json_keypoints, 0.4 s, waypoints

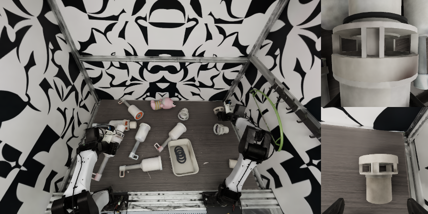R 528 -468 93, 75 -3 -66, 5 -99 9, 80. L 279 315 120, 50 -21 -84, -35 -94 3, 71. Camera -91 66 900, 65 -5 -76, -3 -100 4
{"right": {"points": [438.6, -464.5, 173.2, 526.0, -418.5, 88.7, 530.5, -517.6, 98.1]}, "left": {"points": [218.9, 340.7, 220.7, 262.8, 272.6, 121.2, 294.6, 357.7, 118.4]}}

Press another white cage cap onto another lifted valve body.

{"right": {"points": [438.8, -471.2, 164.5, 525.0, -422.9, 80.1, 531.1, -522.2, 88.5]}, "left": {"points": [224.4, 339.6, 183.3, 272.5, 297.4, 74.8, 276.6, 374.0, 73.9]}}
